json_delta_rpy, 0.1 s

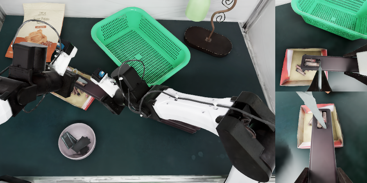R 317 78 80, 38 61 -70, 85 -52 1, 47. L 341 173 161, 58 -39 -71, -49 -87 8, 4. Camera -7 6 728, 47 -5 -88, -1 -100 5

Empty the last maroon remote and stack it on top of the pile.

{"right": {"grip": 0.01}, "left": {"position": {"x": -3.9, "y": 0.7, "z": -3.2}, "rotation": {"roll": 1.0, "pitch": -0.4, "yaw": -0.2}, "grip": 0.00}}
